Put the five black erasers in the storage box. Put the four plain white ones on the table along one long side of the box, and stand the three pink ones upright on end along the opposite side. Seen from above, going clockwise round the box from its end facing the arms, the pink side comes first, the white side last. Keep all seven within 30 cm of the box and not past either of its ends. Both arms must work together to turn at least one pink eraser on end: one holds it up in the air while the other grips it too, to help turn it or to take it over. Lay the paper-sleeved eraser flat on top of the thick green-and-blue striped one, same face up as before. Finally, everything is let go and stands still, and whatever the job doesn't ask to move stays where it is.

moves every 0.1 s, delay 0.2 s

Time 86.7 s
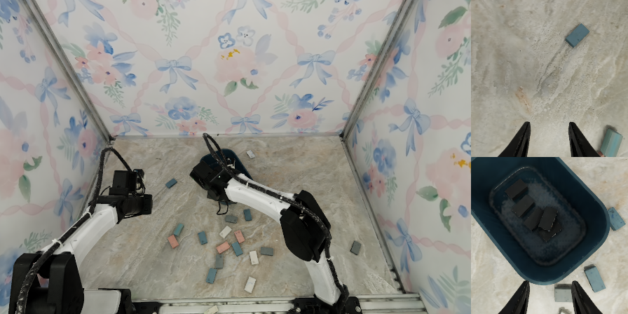C550 R493699372510586551597502477044 L419703363499587549600501502037

R503513460498522496500
R506520459497522494500
R506522460497521494500
R506522462497520494500
R507521465498518495500
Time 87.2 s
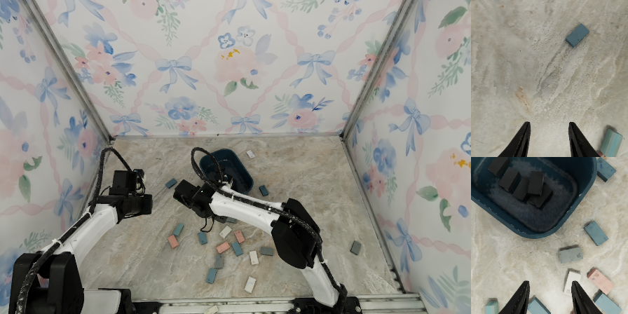C550 R487702354518588544589505454044 L419703363499587549600501502037

R508518473498515495500
R511519479498513495500
R513519484498511494500
R514520487498509494500
R515519487498507493500
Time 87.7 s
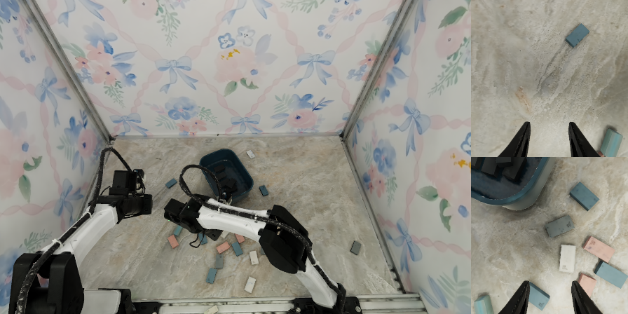C550 R485708345522589539581505441044 L419703363499587549600501502037

R515518488498505493500
R514516490498503492500
R514516493499502492500
R515517495499501492500
R516518495499501492500
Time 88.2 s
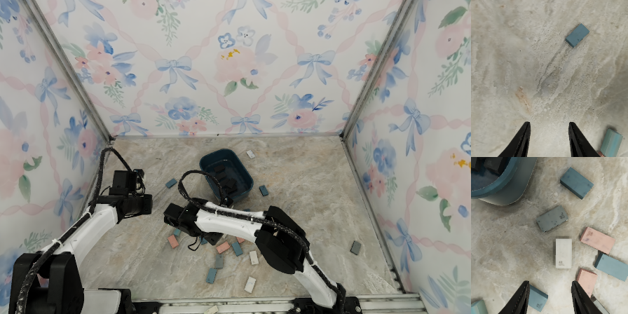C550 R485711343524590536576506435044 L419703363499587549600501502037

R516518496499501492500
R515515496499501492500
R515512497499501492500
R515510496499501492500
R516510496499501492500
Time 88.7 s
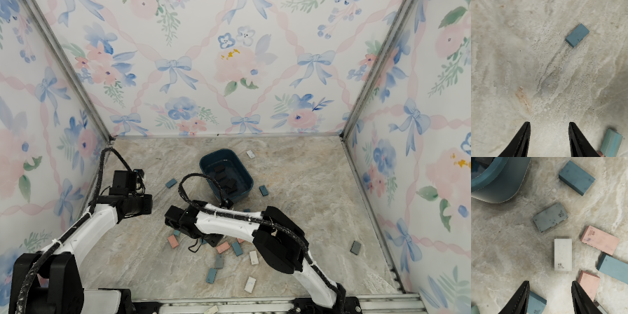C550 R485714343524590536576506435044 L419703363499587549600501502037

R516510496499501492500
R516509496499500492500
R514507497499500493500
R511504498500500494500
R508500500501500496500
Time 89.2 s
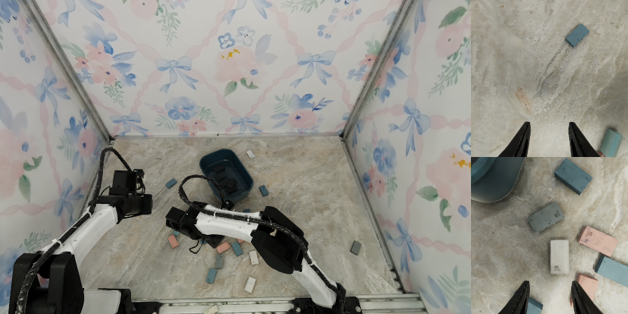C550 R487716342526590535575503434044 L419703363499587549600501502037

R506499501501500497500
R503498501
R501498501
hold
hold
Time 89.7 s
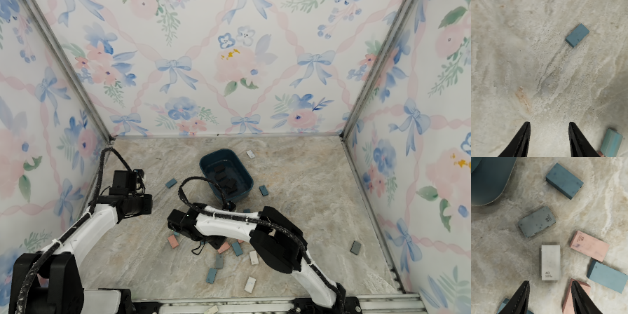C550 R489717342531589535575500434044 L419703363499587549600501502037

R498499501
hold
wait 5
R501505502
R503511504
R503511504
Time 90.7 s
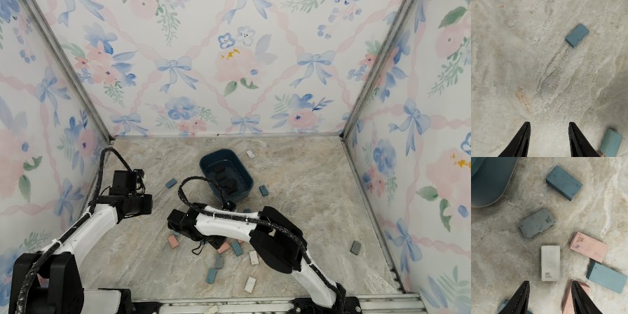C550 R489717342531588535576500434044 L419703363499587549600501502037

R504514503
R505515504
R506515505
R506515505
R504512504
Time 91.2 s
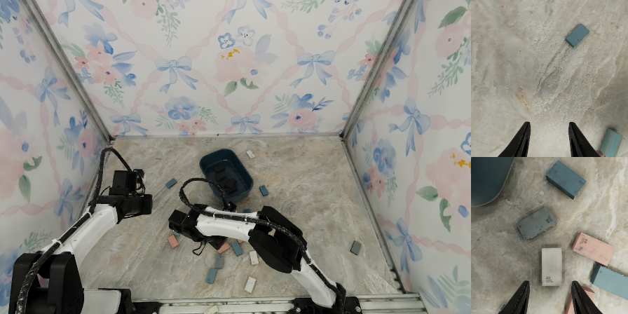C550 R490719342530589535575501434044 L419703363499587549600501502037

R504511504
R504512504
R505512503
R505510503
R504507502
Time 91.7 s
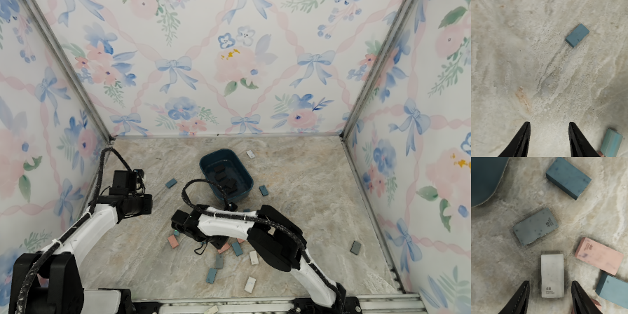C550 R491723344530589535575501434044 L419703363499587549600501502037

R503505501
R504505501
R504505501
R503504501
R501501501
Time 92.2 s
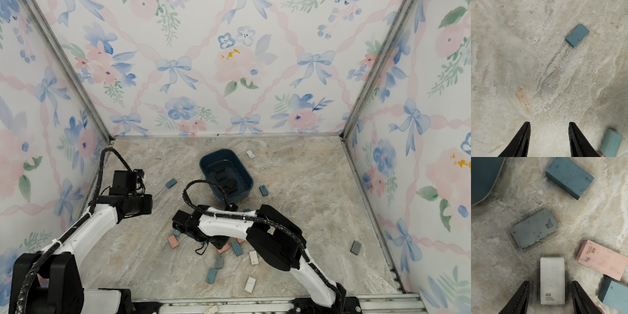C550 R491724344530589535575501434044 L419703363499587549600501502037

hold
hold
hold
R500500500500500500470
R500500500500500500470
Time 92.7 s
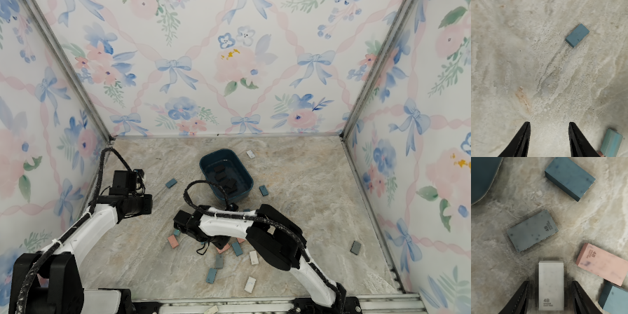C550 R491725344530589535576500435044 L419703363499587549600501502037

R500500500500500500484
R500500499500500500492
R500500499500500500492
R500500499500500500492
R500489499
R500478499
R501465501
R500451504500498501490
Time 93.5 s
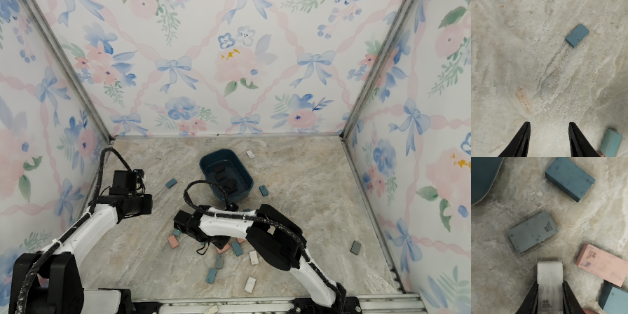C550 R492725344531588535576499435023 L419703363499587549600501502037

R501443512501495502490
R506439518501493503490
R511443525501490502490
R514449529501487501490
R514456533501484501490
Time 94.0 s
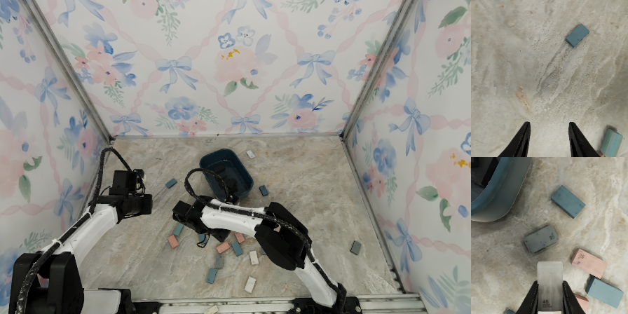C550 R493711349529589536579499438023 L419703363499587549600501502037

R513460535502482501490
R511463539503481502490
R509465541503479503490
R508469543503478504490
R508472543503478504490
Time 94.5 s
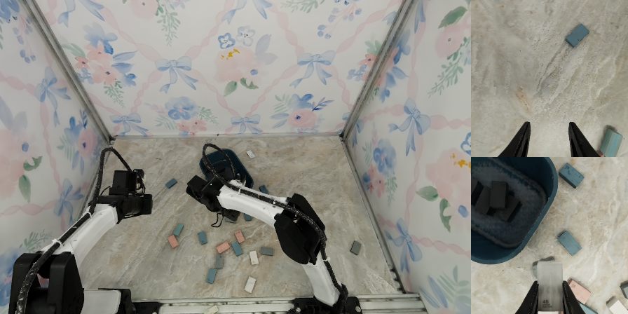C550 R501703360526589538587496451023 L419703363499587549600501502037

R506475543503477505490
R504477542503476506490
R503478542503476506490
R503479543503476506490
R502480544504476507490
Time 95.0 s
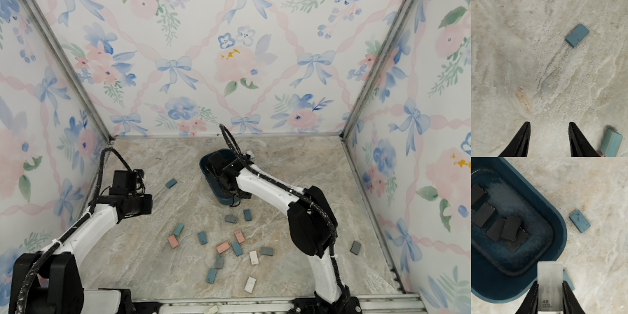C550 R509699377518589541596493472023 L419703363499587549600501502037

R500481546505475507490
R498483548505475508490
R497487550505475507490
R497493550505475507490
R498499548504476506490
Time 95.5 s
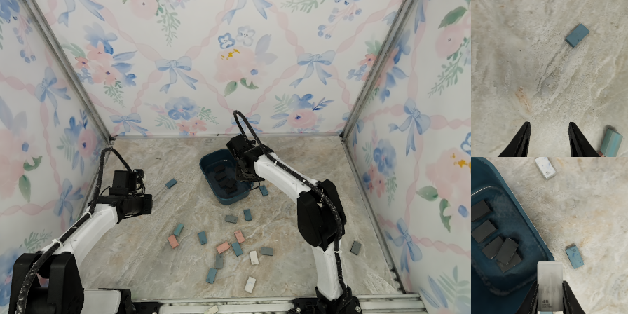C550 R517697393506590543600495497023 L419703363499587549600501502037

R498502546504476506490
R497500548505476506490
R497502547505476506490
R497504546505477506490
R497509543505478506490
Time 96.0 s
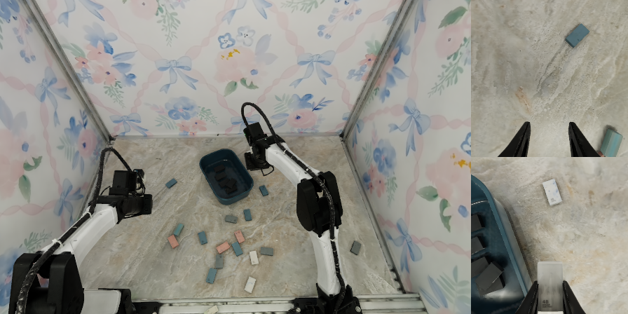C550 R523703408496591541598496518024 L419703363499587549600501502037

R497513539505479506490
R496517533505481506490
R493517529505484506490
R490510524506487506490
R487505521507490506490
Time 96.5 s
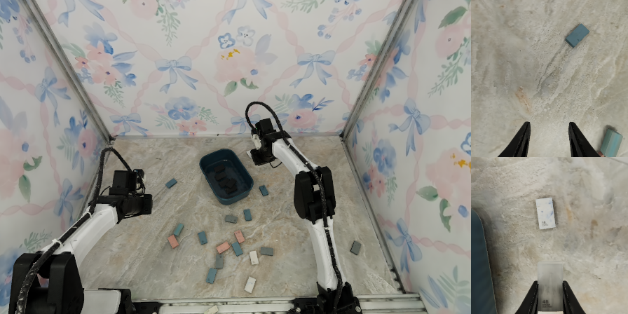C550 R528713420488592538593497537024 L419703363499587549600501502037

R486502518507492507490
R487501518508494507490
R488503516507496507490
R490505513505497506490
R491503511504497506490
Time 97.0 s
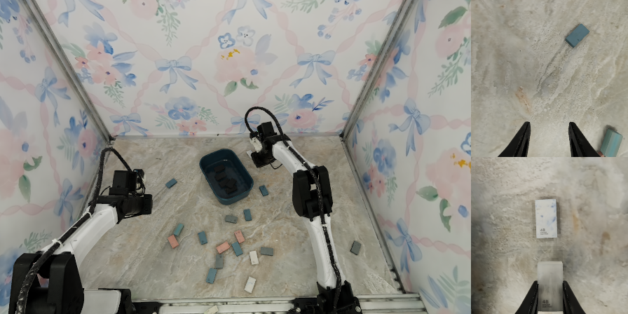C550 R528720423484591538590497544024 L419703363499587549600501502037

R491504509504497505490
R491503509504497506490
R491504509504497506490
R491504509504498506490
R491503509504498505490
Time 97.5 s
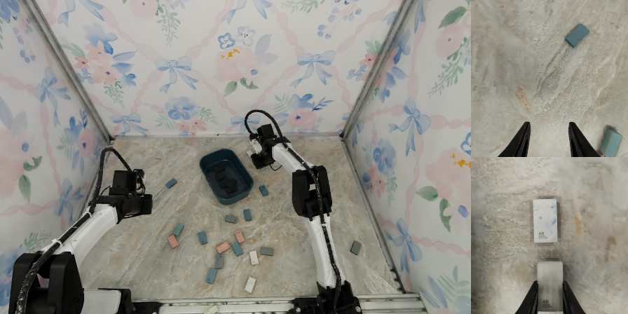C550 R528723424484591538589497545024 L419703363499587549600501502037

R491502508503498505490
R491499509503498505490
R490498508503498505490
R491497509504498505490
R491497509504498505490
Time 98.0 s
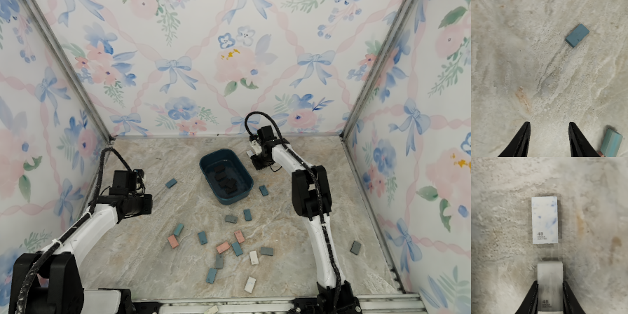C550 R528725424484591539589497545024 L419703363499587549600501502037

R491497508503498505490
R493497505502498504490
R495497504502499503490
R496497504
R498497503
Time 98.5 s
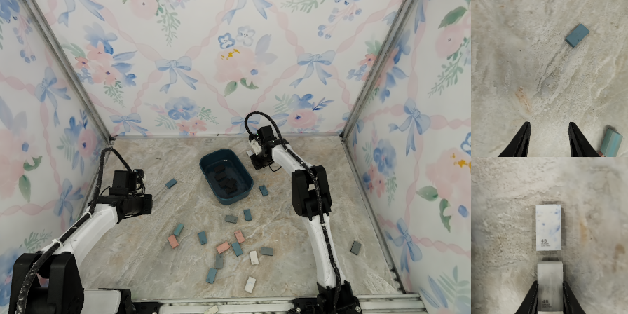C550 R526725426480589540589499546024 L419703363499587549600501502037

R499497502
R500497501
R500497501
R500497501
R500498501
R500498501
R500498501
R500498500
R500498500
R500498501
R500498501
R500498500
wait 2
R501499500500500500518
R501499500500500500518
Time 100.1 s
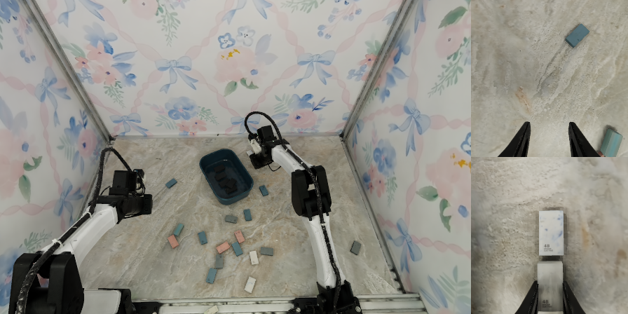C550 R525724426478589541589500546024 L419703363499587549600501502037

R500499500500500500513
hold
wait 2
R500488500
R500478500
R500465498
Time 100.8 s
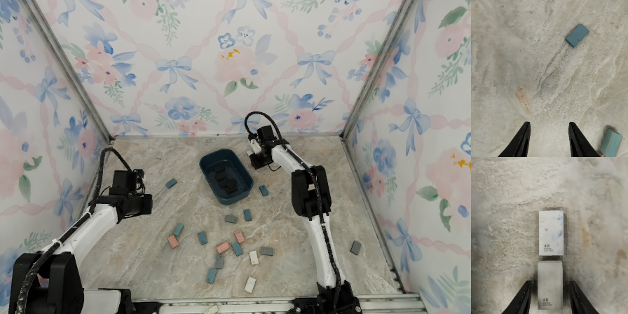C550 R525724426478589541589500546040 L419703363499587549600501502037

R500457495
R500454484
R500451476498501499500
R499452466498502499500
R499459460498504499500
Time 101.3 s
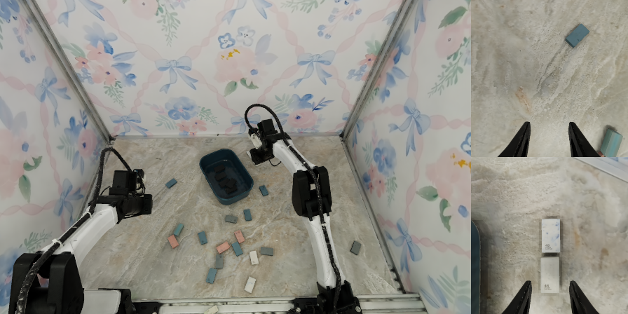C550 R525713426478589541589500546040 L419703363499587549600501502037

R496473453497504499500
R494482452497504499500
R495487454498504499500
R496487457499505500500
R496487458501506500500
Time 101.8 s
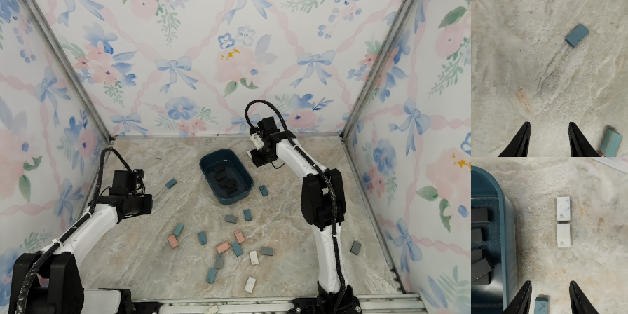C550 R525702409481591538590501544040 L419703363499587549600501502037

R496487459501506500500
R496490458501506500500
R496492458501506500500
R497495457501506500500
R497496457500506500500
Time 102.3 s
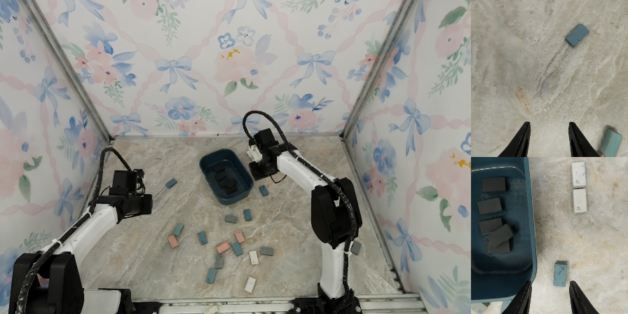C550 R523700391483591537592501540040 L419703363499587549600501502037

R497497458500506500500
R498499458500507500500
R499502457500507500500
R499503456500507499500
R499504457500507499500
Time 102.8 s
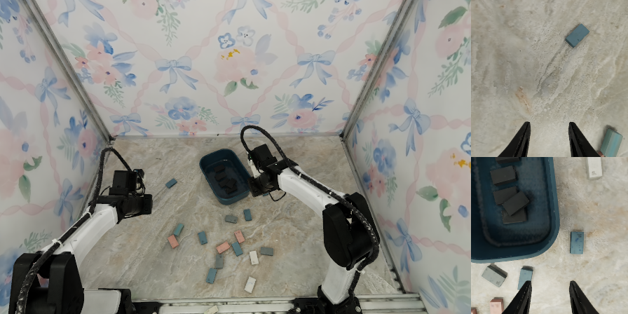C550 R521700374485592536594501535040 L419703363499587549600501502037

R499504457500507499500
R501506457500507499500
R502507457500508499500
R502508457499508499500
R502509457499508499500
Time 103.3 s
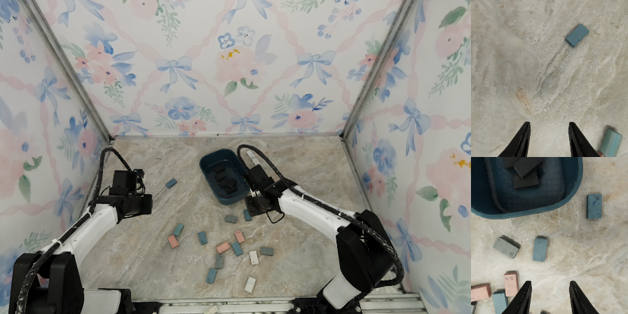C550 R519702356487593535595501532040 L419703363499587549600501502037

R503511457499508499500
R504512456499508498500
R505514457499508498500
R506514458499509498500
R507516459499509497500
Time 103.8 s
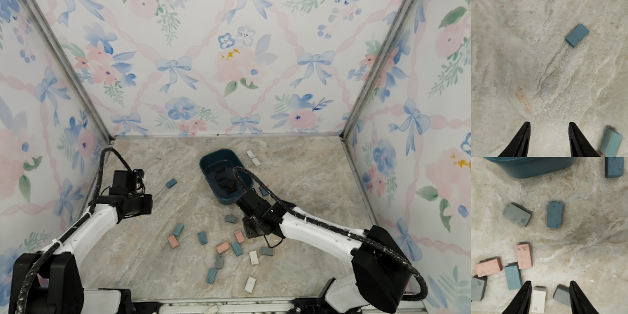C550 R517705339488593534596502528040 L419703363499587549600501502037

R508516463499509497500
R509513472499508497500
R511513478500508497500
R511512482500507497500
R510512483500506497500
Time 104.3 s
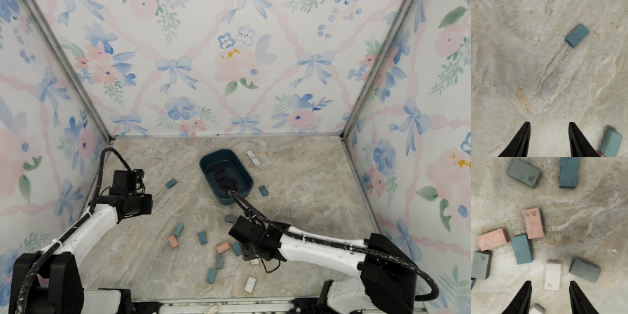C550 R516710325490594532597502523040 L419703363499587549600501502037

R509510486501505497500
R509509489501504497500
R510507493501504497500
R510509495501503497500
R510510496502503497500
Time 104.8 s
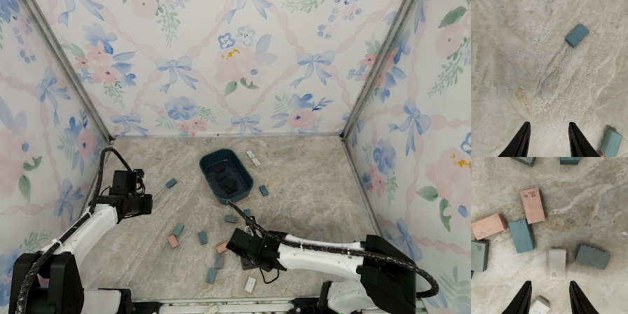C550 R515713320491595531598503519040 L419703363499587549600501502037

R510512495501502496500
R509513495501502496500
R509511496501502496500
R510510497501501496500
R511508498501501496500
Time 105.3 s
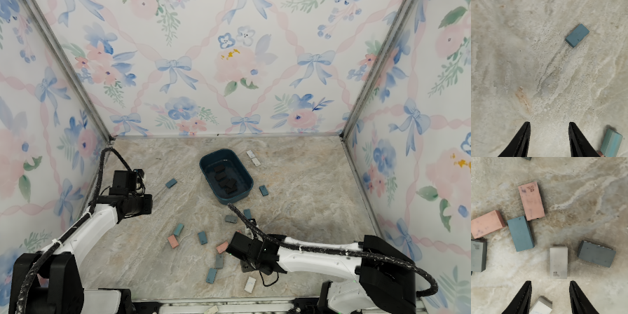C550 R515715319491594532598504518040 L419703363499587549600501502037

R511507499501501495500
R511507498501501495500
R511506498501501495500
R511506498501501496500
R508504499501500497500
